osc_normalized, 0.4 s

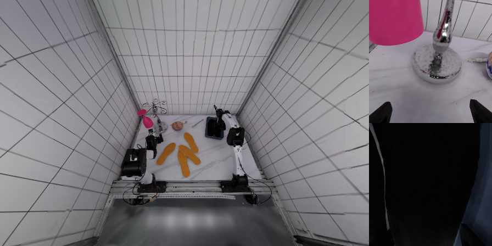R 506 -283 25, 4 -7 -100, -21 -98 6, 77. L 395 329 90, 92 9 -38, 14 -98 11, 94. Camera -130 70 888, 64 -1 -76, -1 -100 0

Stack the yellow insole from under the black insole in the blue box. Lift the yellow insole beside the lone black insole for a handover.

[0.003, -0.002, 0.002, 0.000, 0.000, 0.000, -0.65, 0.000, 0.000, 0.000, 0.000, 0.000, 0.000, -1.00]
